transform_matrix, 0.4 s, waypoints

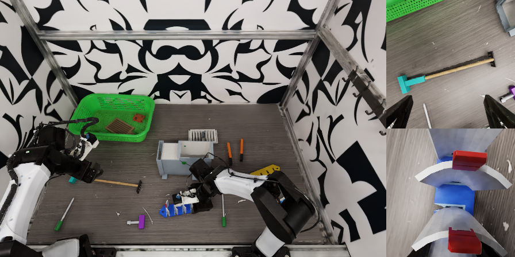R 182 -66 16, -11 40 -91, 97 25 -1, 47. L 265 305 174, 38 -18 -91, -43 -90 0, 88. Camera -108 -57 884, 62 -1 -79, -1 -100 1
right matrix: -0.225 0.968 -0.110 0.182 0.880 0.250 0.403 -0.066 0.418 -0.007 -0.909 0.016; gripper: 0.047
left matrix: 0.821 -0.429 0.375 0.265 -0.390 -0.903 -0.179 0.305 0.416 0.000 -0.909 0.174; gripper: 0.088

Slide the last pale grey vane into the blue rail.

right matrix: 0.087 0.995 0.057 0.174 0.902 -0.104 0.419 -0.043 0.422 0.015 -0.906 0.018; gripper: 0.001
left matrix: 0.818 -0.437 0.374 0.265 -0.397 -0.899 -0.183 0.305 0.417 0.001 -0.909 0.174
